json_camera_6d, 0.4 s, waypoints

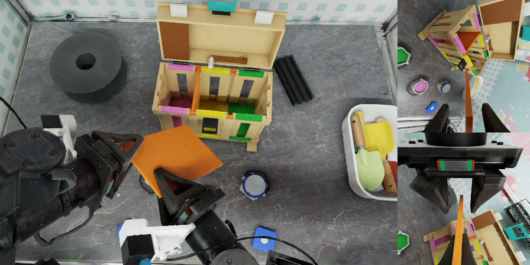R -57 70 431, -64 -68 36, 42 -70 -57, 6. L -108 31 447, 50 -33 80, 42 -71 -56, 39. Camera 729, -1 -33 -94
{"right": {"position": [-0.057, 0.070, 0.431], "rotation": [-0.646, 0.214, -0.733, 0.419, -0.703, -0.574], "gripper": 0.006}, "left": {"position": [-0.108, 0.031, 0.447], "rotation": [-0.752, -0.622, 0.219, 0.425, -0.710, -0.561], "gripper": 0.039}}

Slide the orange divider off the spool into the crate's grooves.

{"right": {"position": [-0.040, 0.064, 0.426], "rotation": [-0.658, 0.107, -0.745, 0.488, -0.693, -0.531], "gripper": 0.000}, "left": {"position": [-0.129, 0.048, 0.425], "rotation": [-0.750, -0.625, 0.215, 0.445, -0.718, -0.534], "gripper": 0.040}}
